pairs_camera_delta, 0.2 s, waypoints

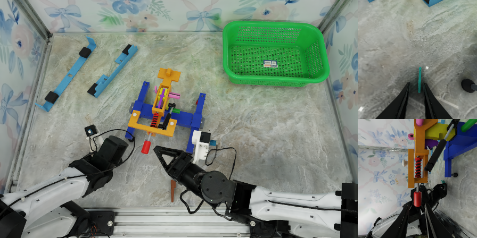R -48 87 649, -78 -52 34, 13 40 91, 31. L -254 110 855, -24 -21 95, 92 -35 15, 28. Camera 844, -1 -39 -92

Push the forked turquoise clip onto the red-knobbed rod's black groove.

R: position x=+0 y=+0 z=+0 grip=+1 | L: position x=+3 y=-2 z=+4 rotation rx=-0.3 ry=+1.2 rz=+0.9 grip=-1
